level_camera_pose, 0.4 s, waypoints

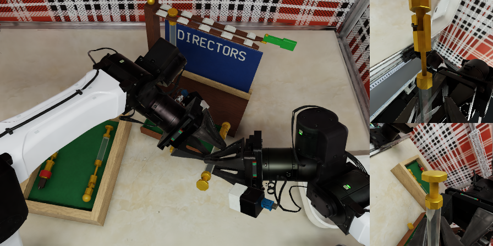R 64 529 200, -96 26 11, -15 -80 58, 14. L 68 536 230, 79 42 -44, 57 -78 26, 31. Camera 755, 2 88 47, 100 -3 0
R516632300404526511485420558014 L517634308579542456557422526031

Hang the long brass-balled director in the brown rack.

R516631300404525511486419558000 L514633309578543455557423526033
